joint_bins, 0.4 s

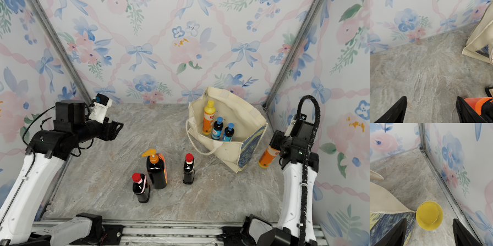R joints -25 63 63 -39 0 1, 304 -446 258, 71 -33 -63, -43 -90 -1, 58. L joints -8 66 80 -50 10 8, 323 226 326, 75 -29 -59, -37 -93 -2, 65. Camera -112 -52 856, 64 1 -77, 1 -100 0

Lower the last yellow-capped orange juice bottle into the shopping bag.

128 138 124 141 128 127 161 128 128 128 128 128 128 179
